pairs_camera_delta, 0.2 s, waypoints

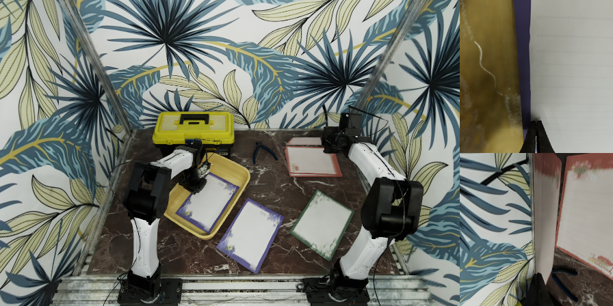R 387 -62 941, -5 -16 99, -1 99 16, 1. L -152 167 972, -2 66 75, 87 38 -31, 0. Camera 883, 1 -62 -78

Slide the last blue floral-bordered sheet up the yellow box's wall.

R: position x=+7 y=-7 z=+8 rotation rx=+0.9 ry=+1.7 rz=+0.5 grip=-1 | L: position x=+0 y=-5 z=+7 rotation rx=+1.5 ry=+0.4 rz=+0.5
